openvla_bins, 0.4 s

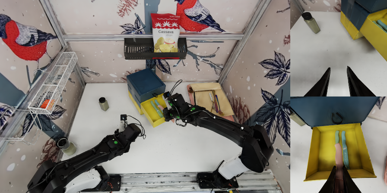R 122 88 854, -33 2 94, 90 -29 32, 18. L -110 192 823, -7 -16 98, 100 -5 6, 37. Camera 883, 1 -64 -77

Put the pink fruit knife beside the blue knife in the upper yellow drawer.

117 129 131 126 125 124 0 128 128 128 128 128 128 102
